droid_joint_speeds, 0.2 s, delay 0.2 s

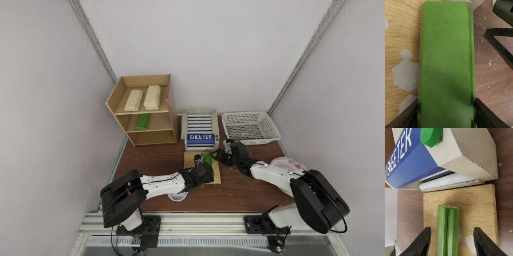R joints 25 88 38 8 -17 48, 333 -91 80, 51 57 -64, -5 -72 -69, 52. L joints -60 97 50 -5 -10 -61, 231 -32 48, 44 -43 -79, -3 -89 46, 70. Camera -42 39 795, 64 1 -77, 0 -100 -1

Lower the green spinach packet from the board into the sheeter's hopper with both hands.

[0.13, 0.17, 0.08, 0.02, 0.11, 0.29, 0.43, 0.00, 0.01, 0.01, 0.00, 0.00, 0.00, 0.30]
